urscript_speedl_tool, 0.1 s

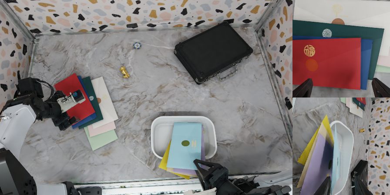R 164 672 38, -55 55 63, -20 -82 54, 34. L -292 761 256, 33 90 29, 50 9 -86, 85. Camera 828, 0 93 38, 100 0 0

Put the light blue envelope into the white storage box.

speedl(in_tool([0.055, -0.049, -0.119, 0.06, 0.07, -0.12]), a=5) # right
rq_move(154) # right
speedl(in_tool([0.000, 0.000, 0.000, 0.00, 0.00, 0.00]), a=5) # left
rq_move(0) # left
